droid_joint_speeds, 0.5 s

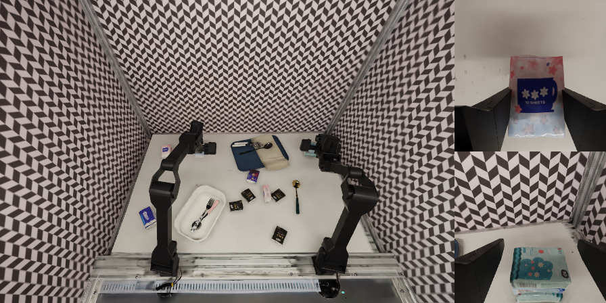R joints -11 117 68 28 0 0, 562 -413 124, 92 -18 -35, -19 -98 -1, 79. L joints -11 124 103 -40 -4 -7, 528 217 97, 49 -2 -87, -5 -100 0, 42. Camera -110 67 878, 63 0 -78, -1 -100 -1

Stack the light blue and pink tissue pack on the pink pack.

[0.00, 0.00, 0.00, 0.00, 0.00, 0.00, 0.08, 0.64, 0.38, 0.63, -0.23, 0.10, 0.20, 0.54]
